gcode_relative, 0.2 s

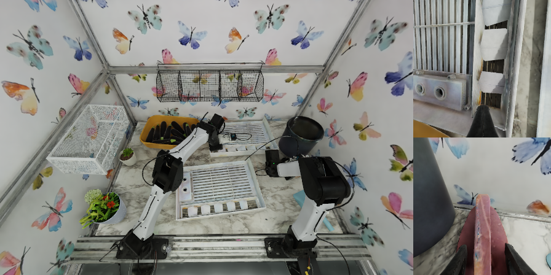R 344 -446 56, 20 -94 -28, -98 -21 0, 47. L 476 -28 82, 29 -31 -90, -96 -12 -27, 0. Camera -53 42 802, 63 0 -77, -1 -100 0

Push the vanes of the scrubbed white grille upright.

T1 G91 G1 X-2.2 Y8.3 Z15.8 A-0.8 B0.4 C0.9 S47.4
T2 G91 G1 X0.8 Y0.1 Z-14.4 A2.7 B0.1 C0.3 S0.0
